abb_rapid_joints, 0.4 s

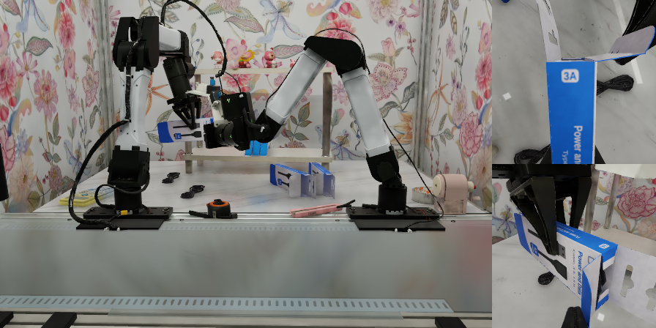R joints 76 110 54 47 46 3, 237 133 169, 86 49 -11, 50 -86 6, 0. L joints -11 103 98 -89 19 99, 301 192 188, -11 -31 -95, -94 33 0, 21. Camera -1071 -17 333, 98 4 -19, 4 -100 -1
T_ROB_R: MoveAbsJ [76.3,110.0,53.7,46.8,46.5,3.4], vmax, fine, tool0;
T_ROB_R: g_MoveTo 0.0;
T_ROB_L: MoveAbsJ [-10.6,102.6,98.4,-88.5,19.2,99.1], vmax, fine, tool0;
T_ROB_L: g_MoveTo 21.0;

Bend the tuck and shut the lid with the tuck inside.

T_ROB_R: MoveAbsJ [74.4,105.4,49.0,49.6,45.8,2.7], vmax, fine, tool0;
T_ROB_L: MoveAbsJ [-10.6,102.6,98.5,-88.6,18.9,99.0], vmax, fine, tool0;
T_ROB_L: g_MoveTo 19.6;
